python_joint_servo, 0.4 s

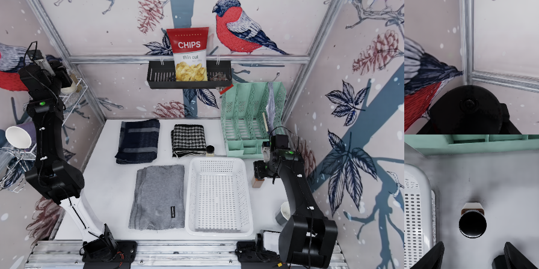R joints -8 75 63 -59 -1 -8, 278 -332 151, 31 0 -95, 1 -100 0, 66. L joints 23 117 131 -14 3 0, 561 522 475, 94 33 0, 33 -94 -1, 54. Camera -121 -63 896, 63 0 -77, 0 -100 0
right.servo_j([-0.134, 1.308, 1.092, -1.029, -0.020, -0.131])
right.gripper.move(0.066)
left.servo_j([0.406, 2.038, 2.289, -0.243, 0.058, 0.006])
left.gripper.move(0.054)

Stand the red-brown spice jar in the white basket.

right.servo_j([-0.123, 1.382, 0.959, -0.819, -0.015, -0.119])
left.servo_j([0.269, 1.778, 2.048, -0.244, -0.052, 0.015])
left.gripper.move(0.048)
